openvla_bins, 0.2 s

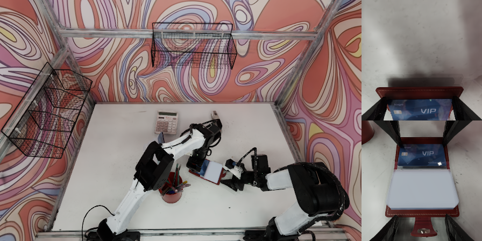R 206 260 924, -74 12 66, 41 -70 58, 61. L 76 205 948, -5 62 78, 40 -70 59, 85. Camera 891, 1 -63 -77

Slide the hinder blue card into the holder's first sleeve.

128 128 128 128 128 128 163 128 127 127 128 128 128 220
